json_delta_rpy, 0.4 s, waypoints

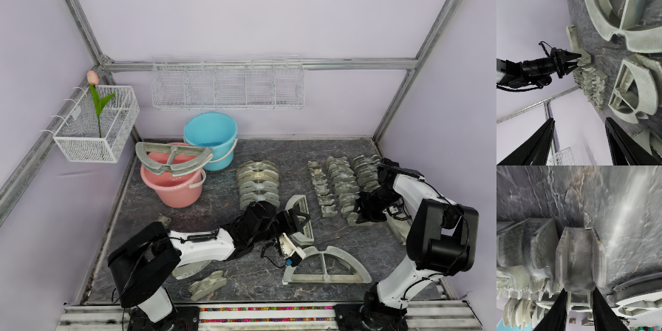R 298 -333 63, 3 26 -97, -100 -4 -4, 30. L 238 -106 155, 37 -86 -35, 12 41 -90, 66. Camera -122 62 864, 64 -1 -77, -1 -100 0

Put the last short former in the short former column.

{"right": {"position": {"x": -8.2, "y": 0.8, "z": -4.1}, "rotation": {"roll": 0.4, "pitch": 2.3, "yaw": 0.5}, "grip": 0.00}, "left": {"position": {"x": -2.0, "y": -4.8, "z": -12.6}, "rotation": {"roll": 1.5, "pitch": 1.3, "yaw": -0.2}, "grip": 0.73}}
